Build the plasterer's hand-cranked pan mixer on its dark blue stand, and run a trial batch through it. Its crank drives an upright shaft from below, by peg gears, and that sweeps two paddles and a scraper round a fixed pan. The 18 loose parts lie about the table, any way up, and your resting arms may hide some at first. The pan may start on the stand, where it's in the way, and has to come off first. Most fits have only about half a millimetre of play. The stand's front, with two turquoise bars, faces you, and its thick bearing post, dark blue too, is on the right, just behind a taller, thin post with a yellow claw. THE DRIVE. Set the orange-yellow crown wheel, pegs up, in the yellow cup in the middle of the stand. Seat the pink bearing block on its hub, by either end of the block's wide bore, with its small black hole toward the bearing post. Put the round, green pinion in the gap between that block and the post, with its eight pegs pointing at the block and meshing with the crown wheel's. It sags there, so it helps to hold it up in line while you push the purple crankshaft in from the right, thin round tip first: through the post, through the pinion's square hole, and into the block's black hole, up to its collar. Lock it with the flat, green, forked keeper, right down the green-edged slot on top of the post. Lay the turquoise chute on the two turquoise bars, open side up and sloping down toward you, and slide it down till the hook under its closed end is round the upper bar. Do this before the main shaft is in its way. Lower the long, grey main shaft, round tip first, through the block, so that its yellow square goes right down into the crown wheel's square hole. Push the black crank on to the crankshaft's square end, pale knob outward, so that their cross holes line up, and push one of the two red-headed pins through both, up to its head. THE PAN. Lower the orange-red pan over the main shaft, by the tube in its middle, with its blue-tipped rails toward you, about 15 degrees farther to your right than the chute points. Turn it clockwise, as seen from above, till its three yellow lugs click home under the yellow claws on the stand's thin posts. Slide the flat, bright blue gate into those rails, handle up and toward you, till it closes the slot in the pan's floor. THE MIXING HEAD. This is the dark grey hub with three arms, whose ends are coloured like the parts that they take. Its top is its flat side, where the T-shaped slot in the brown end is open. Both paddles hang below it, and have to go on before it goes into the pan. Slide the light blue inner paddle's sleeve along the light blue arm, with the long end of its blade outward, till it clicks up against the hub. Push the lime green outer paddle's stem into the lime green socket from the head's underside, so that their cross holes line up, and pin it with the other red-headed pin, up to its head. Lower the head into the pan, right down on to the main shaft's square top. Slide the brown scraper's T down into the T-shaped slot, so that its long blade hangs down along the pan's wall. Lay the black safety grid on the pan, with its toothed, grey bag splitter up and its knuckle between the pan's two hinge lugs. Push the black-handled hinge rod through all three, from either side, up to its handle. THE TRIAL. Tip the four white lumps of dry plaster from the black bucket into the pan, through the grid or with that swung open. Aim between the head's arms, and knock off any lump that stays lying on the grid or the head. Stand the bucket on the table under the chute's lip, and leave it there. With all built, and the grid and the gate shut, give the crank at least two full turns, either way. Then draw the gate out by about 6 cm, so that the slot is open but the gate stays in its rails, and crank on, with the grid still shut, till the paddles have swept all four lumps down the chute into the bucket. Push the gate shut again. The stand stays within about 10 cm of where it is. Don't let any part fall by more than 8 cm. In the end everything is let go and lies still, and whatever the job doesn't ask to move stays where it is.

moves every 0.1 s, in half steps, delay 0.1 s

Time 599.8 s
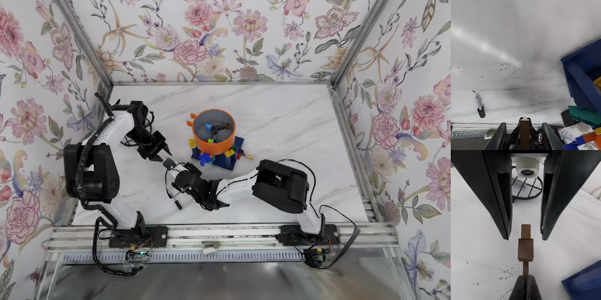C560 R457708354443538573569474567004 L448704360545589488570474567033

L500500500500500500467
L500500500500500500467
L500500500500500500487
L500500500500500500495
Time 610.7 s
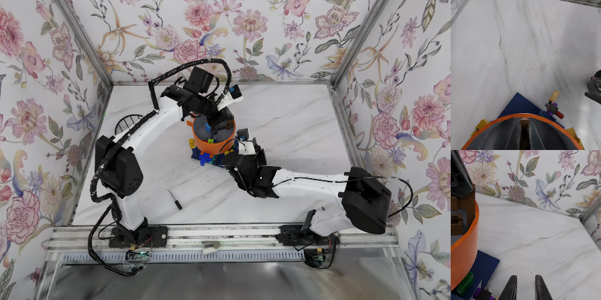C560 R527682367516526595595468493017 L509673386568570522528503404007

L498518502
L498514502
L498510502
L498510502
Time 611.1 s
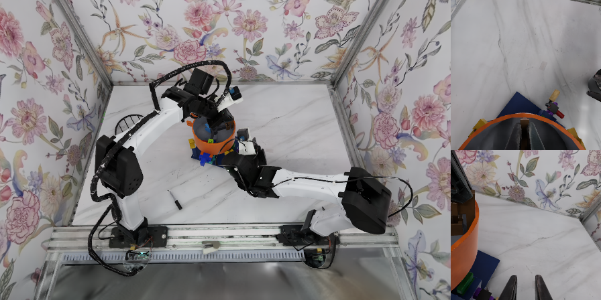C560 R527682367516526595595468493017 L509674386568570521528502404007

L498510502
L498510502
L498508502
L498508502
L498504500
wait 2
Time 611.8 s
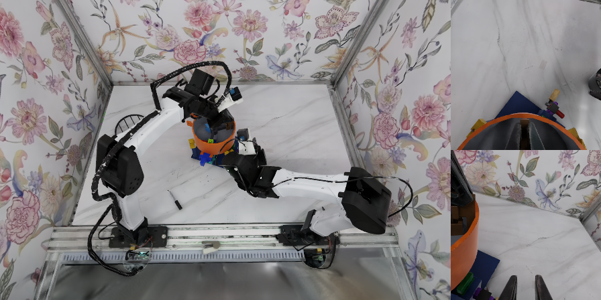C560 R527682367516526595595468493017 L509675386567571521528502404007

hold
L496502503
L496506503
L495508505
L497508504
L499506504
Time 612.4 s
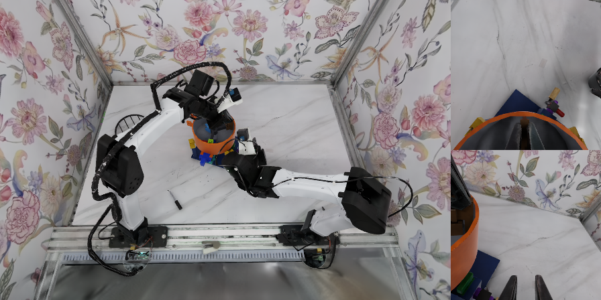C560 R527682367516526595595468493017 L509677386567571520528501404007

L499506504
L501506504
L501506504
L498508502
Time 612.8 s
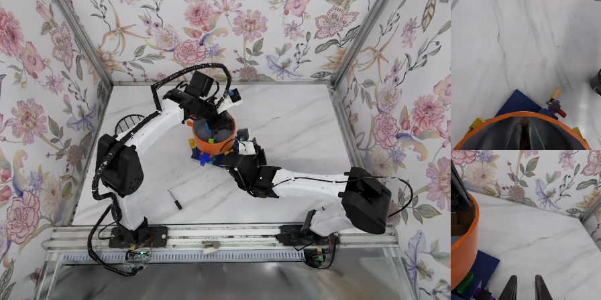C560 R527682367516526595595468493017 L509678386567571521528501404007

L498512500
L498514498
L497518494
L495520493
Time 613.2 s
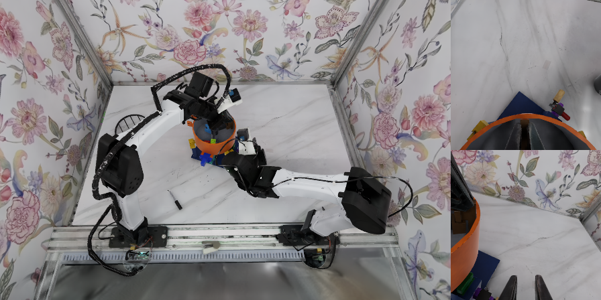C560 R527682367516526595595468493017 L509678387568570522529503404007

L500500500500500500494
hold
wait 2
L502500498500494500494
L503500496500488500494
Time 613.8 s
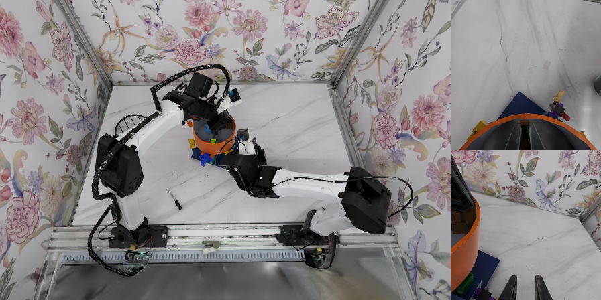C560 R527682367516526595595468493017 L509678387568570523529502404007

L504502497500486500494
L500504498502488502494
L500506500502492502494
L500510498504494503494
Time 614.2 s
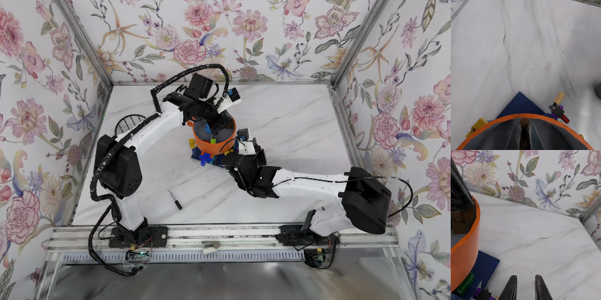C560 R527682367516526595595468493017 L509678387568569525534501406007

L500512498504496503494
L502516498
L502518500
L502522500
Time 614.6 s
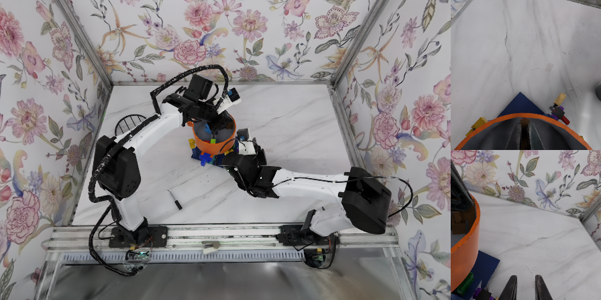C560 R527682367516526595595468493017 L509678387568568527536501407007

L502524500
L502526500
L502530500
L500500500500500500494
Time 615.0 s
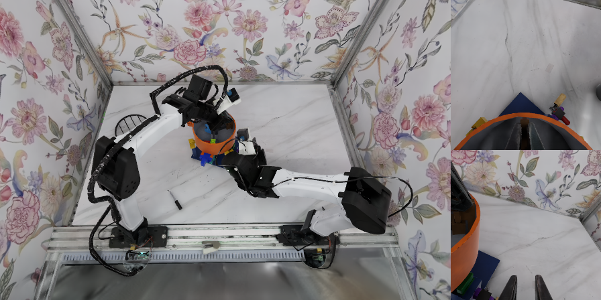C560 R527682367516526595595468493017 L509678387568568527536501407007

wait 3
L502498498
L502494498
L502492500500498502494
L504492499498494502494
L502492502498492502494
L502492502499492504494
